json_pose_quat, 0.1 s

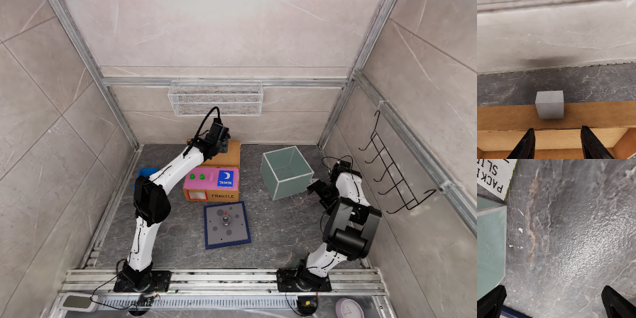R 291 -413 108, 13 11 -98, -83 -53 -17, 94. L 535 39 233, 78 -3 -63, -5 -100 -2, 44. Camera -131 -48 905, 65 -1 -76, 0 -100 1
{"right": {"position": [0.291, -0.413, 0.108], "rotation": [0.081, -0.873, 0.479, -0.033], "gripper": 0.094}, "left": {"position": [0.535, 0.039, 0.233], "rotation": [0.002, 0.902, -0.027, 0.431], "gripper": 0.044}}

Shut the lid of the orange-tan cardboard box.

{"right": {"position": [0.309, -0.448, 0.100], "rotation": [0.010, -0.777, 0.630, -0.008], "gripper": 0.095}, "left": {"position": [0.548, 0.042, 0.253], "rotation": [0.013, 0.886, -0.021, 0.463], "gripper": 0.037}}
